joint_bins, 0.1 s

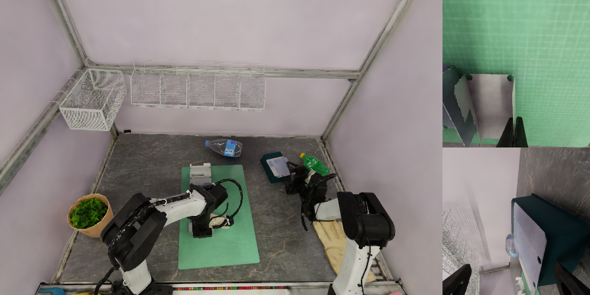R joints 4 119 48 56 -18 86, 505 -215 82, 89 37 -25, -23 -10 -97, 92. L joints -37 98 57 -50 -1 41, 220 138 33, -2 2 -100, -98 -19 2, 1. Camera -95 85 881, 66 1 -75, 7 -100 6

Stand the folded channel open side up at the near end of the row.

128 127 128 126 128 128 255 128 128 127 128 128 128 0
